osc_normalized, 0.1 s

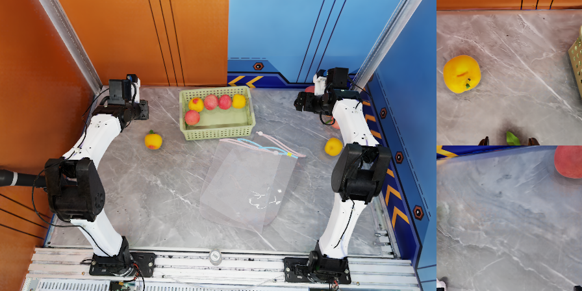R 550 -315 150, 57 18 -80, 1 -98 -21, 87. L 503 298 173, 69 -1 -72, -1 -100 0, 27. Camera -99 -11 933, 51 3 -86, 3 -100 -1

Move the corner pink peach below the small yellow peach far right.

[0.000, 0.071, 0.015, 0.019, -0.007, 0.022, -0.88, 0.000, 0.000, 0.000, 0.000, 0.000, 0.000, 0.43]
